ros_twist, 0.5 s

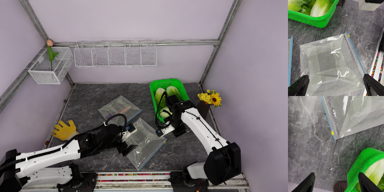R 223 -225 158, 5 3 -100, 88 47 6, 73. L 165 5 177, 37 -66 -65, -87 -49 0, 91. Camera -127 -65 894, 63 0 -77, -1 -100 -1

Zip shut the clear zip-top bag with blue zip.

finished: true
